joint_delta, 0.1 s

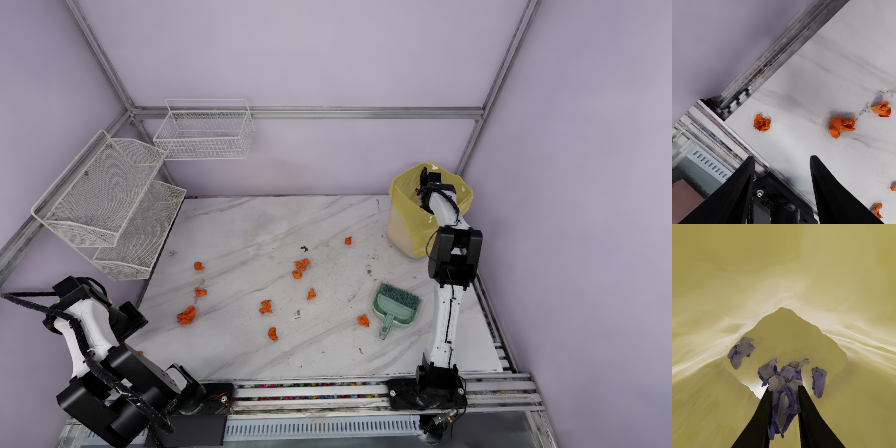R joints -9 136 121 -60 -2 0, 521 -377 72, 25 -2 -97, -15 -99 -2, 22. L joints 50 66 50 -62 -1 1, 141 470 120, 13 15 -98, 74 -67 0, 52. Camera -130 -48 897, 63 -3 -78, -3 -100 2

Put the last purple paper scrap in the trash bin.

R500501500494501501497 L500500500500500500501
